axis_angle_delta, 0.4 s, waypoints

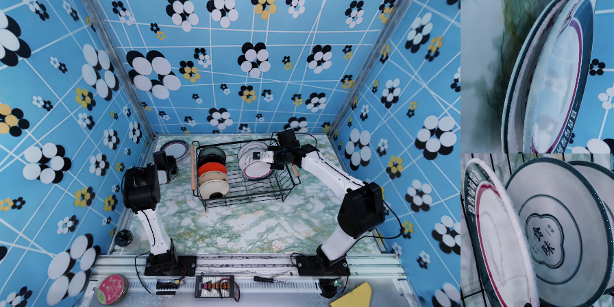R 406 -108 177, 48 38 -79, 86 -5 50, 4. L 512 388 43, 84 4 -54, 54 7 84, 14. Camera -134 56 882, 64 1 -77, 0 -100 -1

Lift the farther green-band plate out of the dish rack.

right position: -0.6 -0.2 -0.2; rotation: -0.04 0.48 -0.87 1.4; gripper: 0.0
left position: -0.3 0.0 -0.5; rotation: -0.15 0.98 0.16 2.4; gripper: 1.3
